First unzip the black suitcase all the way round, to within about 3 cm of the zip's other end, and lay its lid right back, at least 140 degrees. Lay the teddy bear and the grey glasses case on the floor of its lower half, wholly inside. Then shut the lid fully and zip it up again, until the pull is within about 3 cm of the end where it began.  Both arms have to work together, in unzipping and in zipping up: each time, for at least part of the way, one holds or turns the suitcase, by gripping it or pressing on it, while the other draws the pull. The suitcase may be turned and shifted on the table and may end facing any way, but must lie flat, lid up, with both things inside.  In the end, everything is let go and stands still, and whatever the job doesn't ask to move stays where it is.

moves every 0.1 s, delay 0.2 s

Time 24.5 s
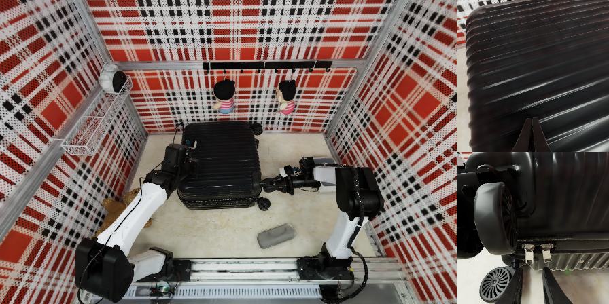C551 R540693360402522503503499600024 L460664371523563574596500471000

R491502498 L494529483486500504500
R491501497500499500500 L495529483487500504500
R493501497 L494529483487500504500
R495500500 L494529483487500504500
R497501501 L494529483487500504500
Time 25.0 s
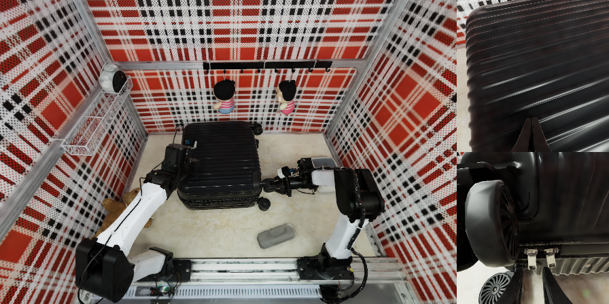C551 R538693358402521502502501600024 L460664371523563574596500471000

R498502501 L494529483487500504500
R498502500 L494529483487500504500
R498502500 L494529483487500504500
R498502500 L494529483487500504500
R499502500 L494529483486500504500
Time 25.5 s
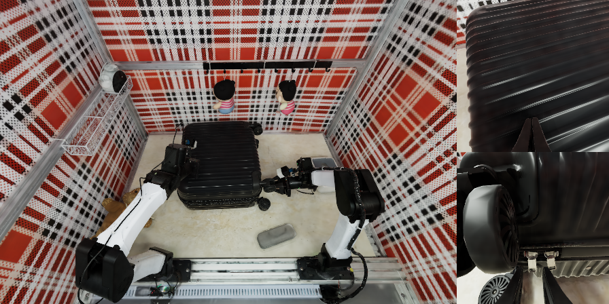C551 R537693358402521502502500600024 L460664371523563574596500471000

L494529483487500504500
L494529483487500504500
L494529483486500504500
R497501502 L494529483486500504500
R495500503 L494529483487500504500
R493500504501500500500 L494529483487500504500
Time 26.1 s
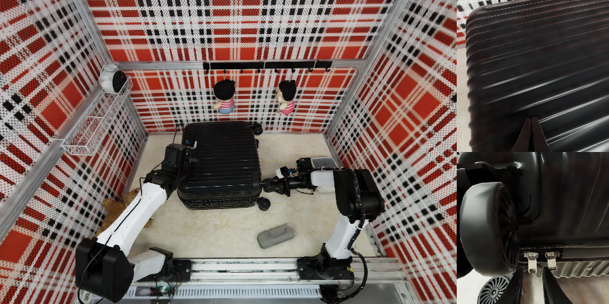C551 R537694358402521502502500600024 L460664371523563574596500471000

R493501503 L494529483487500504500
R493502502 L494529483487500504500
R495501501 L494529483487500504500
R496500502 L494529483487500504500
R497499502 L494529483487500504500
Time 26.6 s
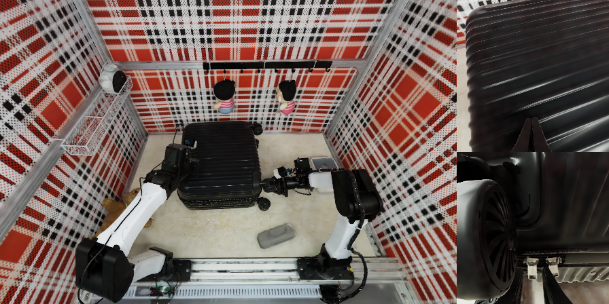C551 R534695358402522502502500600024 L460664371523563574596500471000

R496498502 L494529483487500504500
R496498501 L494529483487500504500
R496498502 L494529483487500504500
R496498502 L494529483487500504500
R496498502 L494529483487500504500
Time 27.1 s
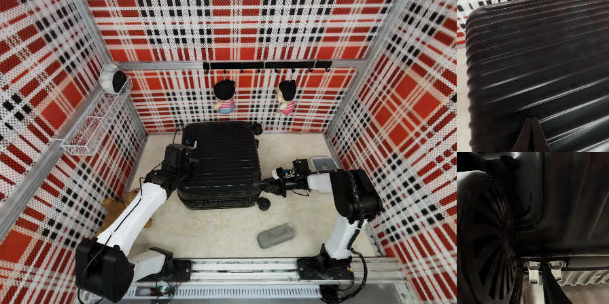C551 R533695358402522502502501600024 L460664371523563574596500471000

R496498502 L494529483487500504500
R497498503 L494529483487500504500
R497498503 L495529483487500504500
R497498502 L494529483487500504500
R496499501 L494529483487500504500
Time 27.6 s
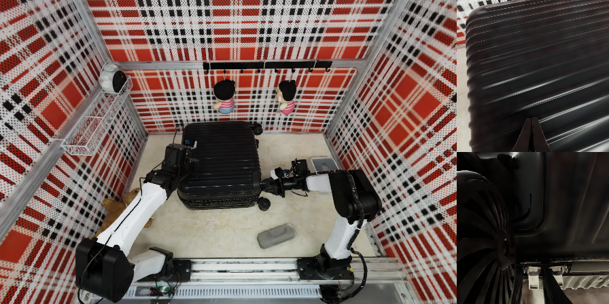C551 R532695358402522502502500600024 L460664371523563574596500471000

R500500500500500500500 L494529483487500504500
L494529483487500504500
L494529483487500504500
L494529483487500504500
R503498500 L494529483487500504500
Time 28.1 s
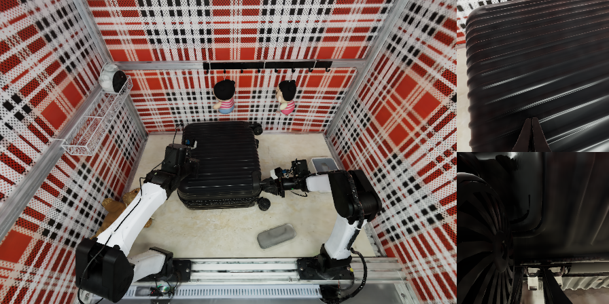C551 R532695358402521502503501600024 L460664371523563574596500471000

R506496500 L494529483487500504500
R506495501 L494529483487500504500
R504494503 L494529483487500504500
R503494503 L494529483487500504500
R503494504503500501500 L494529483487500504500
R503494505503500501500 L494529483487500504500
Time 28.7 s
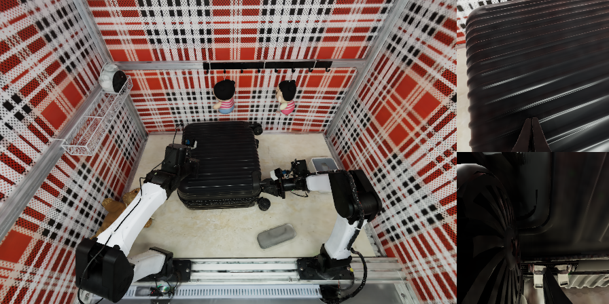C551 R532696357403522501501503600024 L460664371523563574596500471000

R503494505503500501500 L494529483487500504500
R502494505 L495529483487500504500
R501496502 L494529483487500504500
R500497500 L494529483487500504500
R500498500 L494529483487500504500
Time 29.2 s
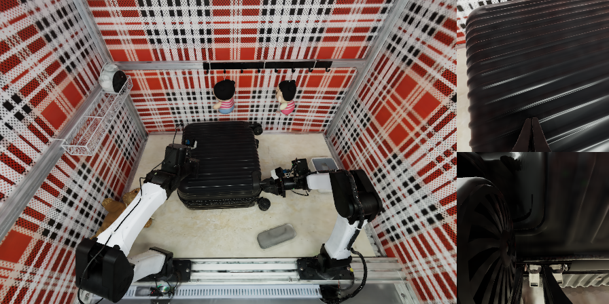C551 R532695358403523501501500600024 L460664371523563574596500471000

L494529483487500504500
L494529483487500504500
L494529483487500504500
L494529483487500504500
L494529483487500504500
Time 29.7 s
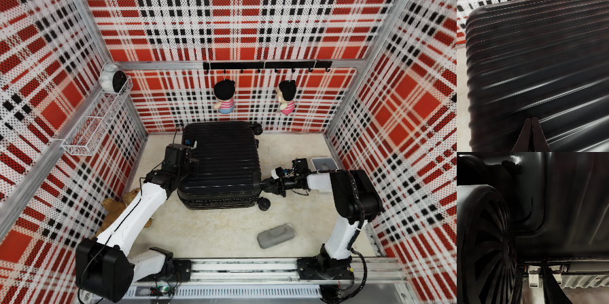C551 R532694358402522501501500600024 L460664371523563574596500471000

L494529483487500504500
R500500500500500500476 L494529483487500504500
R500500500500500500476 L494529483487500504500
R500500500500500500491 L494529483487500504500
R500500500500500500493 L494529483487500504500
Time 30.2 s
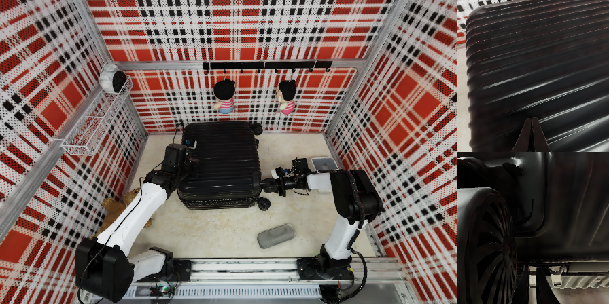C551 R532694358402522501501500600008 L460664371523563574596500471000

R500500500499500500493 L494529483487500504500
R500500500499500500493 L494529483487500504500
L494529483487500504500
L494529483487500504500
L494529483487500504500
L494529483487500504500
L494529483487500504500
L494529483487500504500
L494529483487500504500
L494529483487500504500
R499501491498497501493 L494529483487500504500
R497502482496494501493 L494529483487500504500
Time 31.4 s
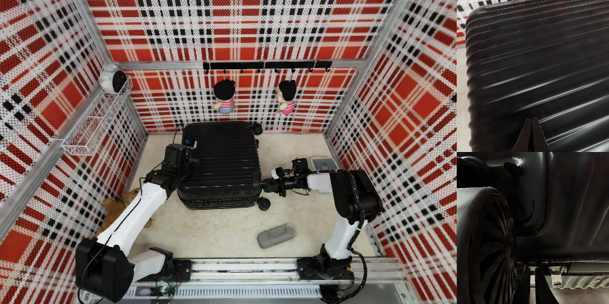C551 R532694358402522501501499600008 L460664371523563574596500471000

R495502482497492501493 L494529483487500504500
R494501484498491502493 L494529483487500504500
R493499490499495504493 L494529483487500504500
R491498494500499505493 L494529483487500504500
R489497493501501507493 L494529483487500504500
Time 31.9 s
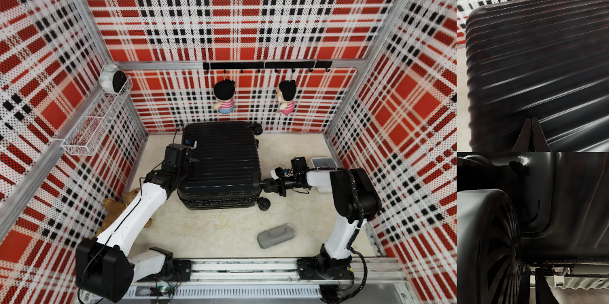C551 R532694357403524497497499600008 L460664371523563574596500471000

R490496492500502507493 L494529483487500504500
R492496492501502506493 L494529483487500504500
R493495492501501506493 L494529483487500504500
R493495491501501505493 L494529483487500504500
R493494490501502505493 L494529483487500504500
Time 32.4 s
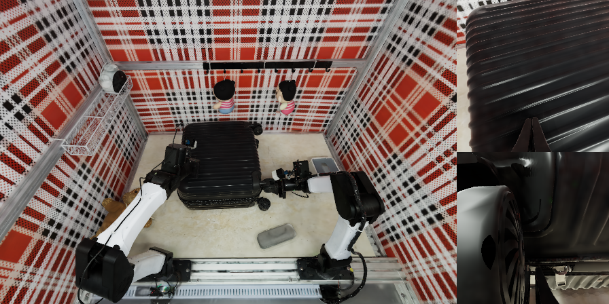C551 R532694357402519504504499600008 L460664371523563574596500471000

R493494490502503505493 L494529483487500504500
R493493490502503505493 L494529483487500504500
R493493491502503505493 L494529483487500504500
R493492492503504505493 L494529483487500504500
R493492493503505505493 L494529483487500504500
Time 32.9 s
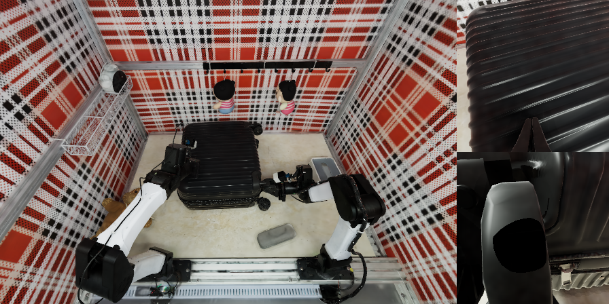C551 R532694354402515510510499600008 L460664371523563574596500471000

R493491494503506506493 L494529483487500504500
R493491495504507506493 L494529483487500504500
R493491495504508506493 L494529483487500504500
R493493495503511505493 L494529483487500504500
R493495494503514505493 L494529483487500504500
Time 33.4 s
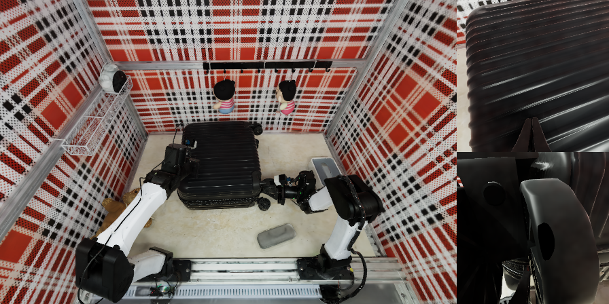C551 R532694353403512519519499598008 L460664371523563574596500471000

R494497495501518503493 L494529483487500504500
R496499497500521501493 L494529483487500504500
R497500499499523499493 L494529483487500504500
R501501502498526498493 L494529483487500504500
R504503505497528496493 L494529483487500504500
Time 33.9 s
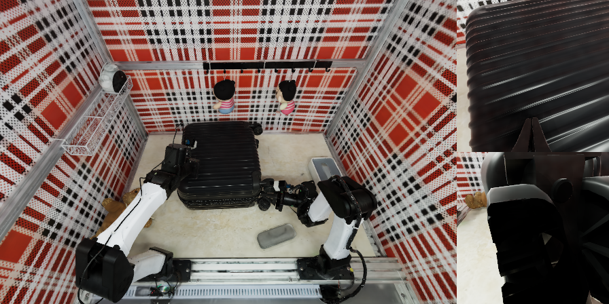C551 R530694347406510531532499595008 L460664371523563574596500471000

R506505507496530496493 L495529483487500504500
R508510506494530494493 L495529483487500504500
R508514503492529492493 L495529483487500504500
R507516499491527491493 L494529484487500504500
R506517496490525489493 L494529484487500504500
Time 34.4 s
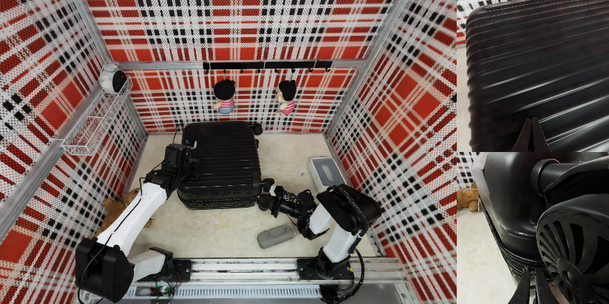C551 R528694345416515553553499585008 L460664371523563574596500471000

R505513495491524491493 L495529483487500504500
R504508495493524493493 L495529484487501504500
R503503494496523496493 L496529484487501504500
R500499495499522499493 L496529484487501504500
R498499497502521501493 L497529484487501503500
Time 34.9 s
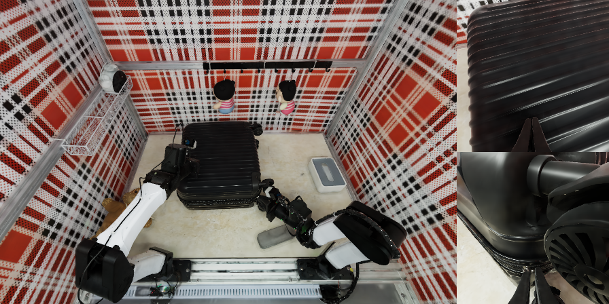C551 R527694343435526571574499568008 L460664371522564574596500471000

R496497499504521503493 L498529484487501503500
R495499499504521503493 L498529484487501503500
R493501496503520501493 L498528484487501503500
R490502493502518499493 L498528484487501503500
R486504490501517498493 L498529484487501503500
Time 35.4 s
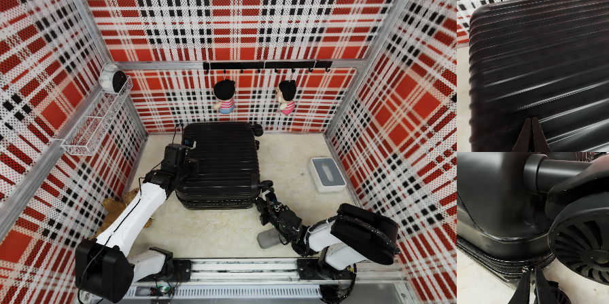C551 R527694342455523586589499546008 L459664371522564574596501472000

R479504488500514497493 L498529484487501503500
R472504486500512497493 L498529484487501503500
R459504484499505498494 L499529484487501503500
R446504481498498500494 L499528485487502503500
R432503479496489501494 L499529485487502503500
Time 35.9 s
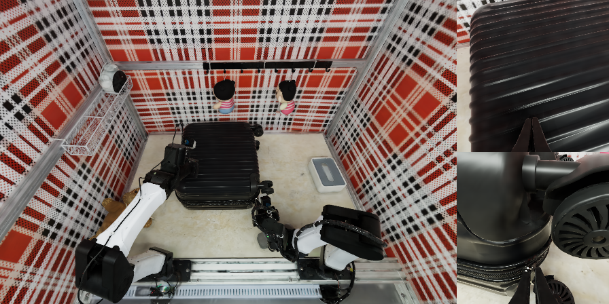C551 R526694341485521597599496516007 L459664371521564574596501472000

R421502477495482503494 L500529485487502502500
R427502477494478504494 L501529484487502502500
R434501477494476506495 L502529484487503502500
R437500482494480508500 L504529483487503501500
R457504489498493501500 L504529483487503501500
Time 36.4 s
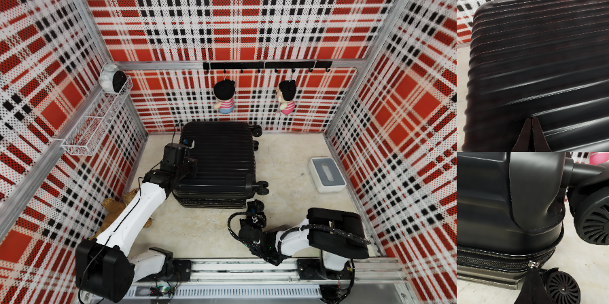C551 R512694336485522596598493517000 L457664371519564574597502474000

R460508492 L504529483487503501500
R500500500500500500500 L504528483487503501500
R500500500500500500500 L503529483487503501500
R508501500 L504529483487503501500
R498495501502502502500 L504529483487503501500
